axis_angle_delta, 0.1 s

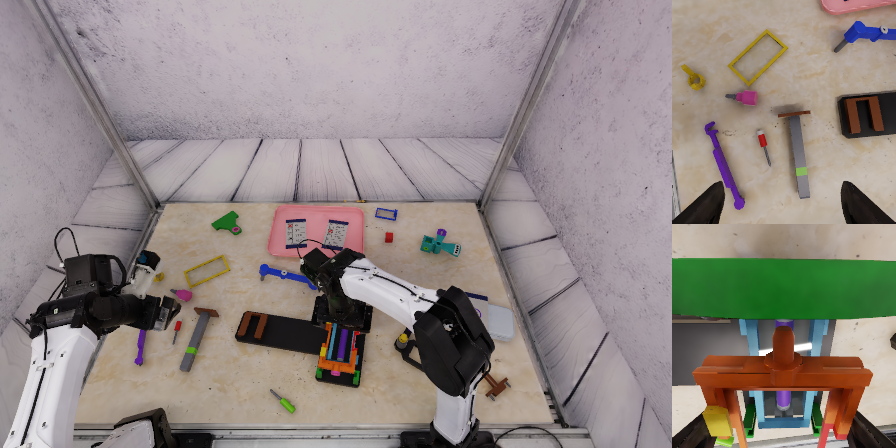R 244 -82 94, 0 -3 -100, -17 -99 3, 81. L 250 324 195, 55 -15 -82, -26 -97 0, 77. Camera -133 -67 892, 66 0 -75, 0 -100 0

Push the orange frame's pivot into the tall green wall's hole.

right position: -0.1 -0.1 0.6; rotation: 0.67 -0.74 -0.06 0.6; gripper: 4.1
left position: 0.0 0.0 0.0; rotation: 0.52 -0.36 -0.78 0.1
